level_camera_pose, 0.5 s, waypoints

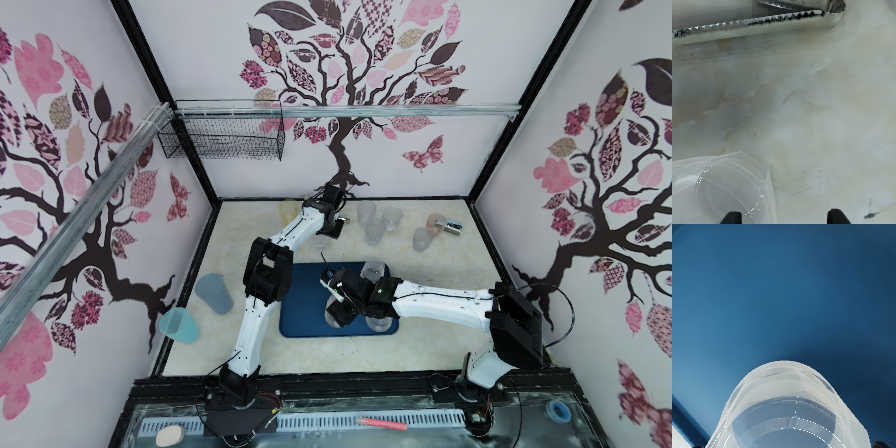R 17 776 342, -39 86 33, 66 1 75, 69. L -15 790 636, 10 90 43, 94 6 -34, 37. Camera 878, 1 76 65, 100 -1 0
R504694336461586533566501575069 L496697409510590543594506466037

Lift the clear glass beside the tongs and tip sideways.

R505696335461586533565501576028 L495700410510590543594505467038
